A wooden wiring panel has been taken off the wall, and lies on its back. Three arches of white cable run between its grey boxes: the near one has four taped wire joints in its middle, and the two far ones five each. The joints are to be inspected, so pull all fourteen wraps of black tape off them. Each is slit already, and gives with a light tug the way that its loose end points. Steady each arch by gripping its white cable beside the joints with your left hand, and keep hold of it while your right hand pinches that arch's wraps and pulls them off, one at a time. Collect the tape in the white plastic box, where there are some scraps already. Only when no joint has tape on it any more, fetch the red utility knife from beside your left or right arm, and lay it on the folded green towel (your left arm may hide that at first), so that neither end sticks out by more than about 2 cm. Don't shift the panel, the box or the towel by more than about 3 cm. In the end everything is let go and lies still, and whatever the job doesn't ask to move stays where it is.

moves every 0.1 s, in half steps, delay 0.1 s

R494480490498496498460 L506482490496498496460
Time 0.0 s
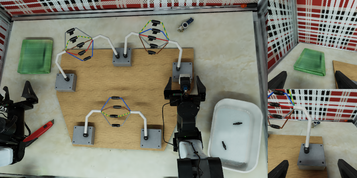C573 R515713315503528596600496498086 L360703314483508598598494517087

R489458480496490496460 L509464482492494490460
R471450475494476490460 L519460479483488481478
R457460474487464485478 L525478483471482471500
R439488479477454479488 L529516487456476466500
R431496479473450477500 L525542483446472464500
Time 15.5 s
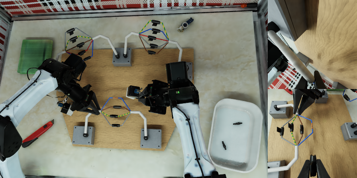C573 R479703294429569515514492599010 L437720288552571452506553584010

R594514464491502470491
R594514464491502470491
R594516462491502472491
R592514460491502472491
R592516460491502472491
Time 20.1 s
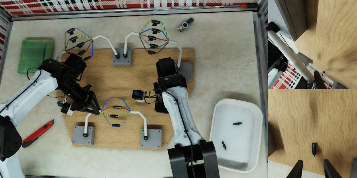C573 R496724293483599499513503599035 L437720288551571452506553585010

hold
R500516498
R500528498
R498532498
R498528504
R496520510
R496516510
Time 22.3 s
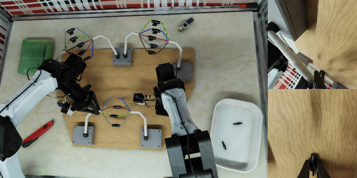C573 R496734292483599498513504599011 L437720288551571452506553585010

R500498502500500500490
R502484502
R502468502
R504460502
R504454506
R504456504
R504456504
R502462504506498502490
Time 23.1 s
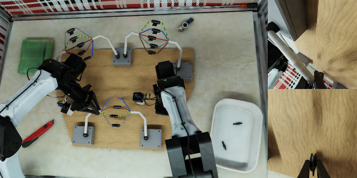C573 R496731292483599496513506599011 L437720288551571452506553585010

R502468506506498502490
R502474506506498502490
R500476508506498502490
R500476510508498502490
R500476510508498502490
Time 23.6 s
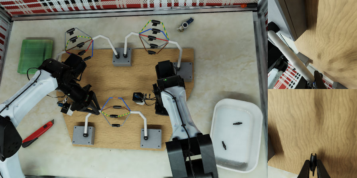C573 R496729291484599495513507599011 L437720288551571452506553585010

R500478510508498502490
R502486506
R502496502
hold
hold
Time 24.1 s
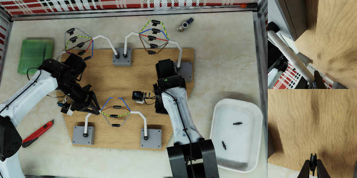C573 R496726293483599499512503599011 L437720288551571452506553585010

hold
R528490493498502500490
R553478485
R561472483
R565468477498500498490
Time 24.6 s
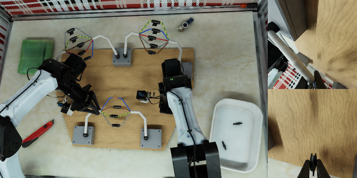C573 R501725292483599499514503599011 L437720288551571452506553585010

R565468473
R569468471
R577466472496498498490
R575464472
R575466472496496496490
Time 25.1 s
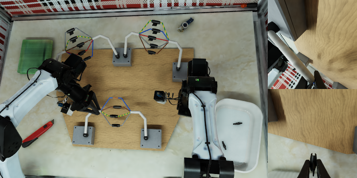C573 R516718289483599500518503598010 L437720288551571452506553585010

R575470470496496496490
R577472468494494496490
R577476468494494496490
R579482470494494496490
R577492468494494496490
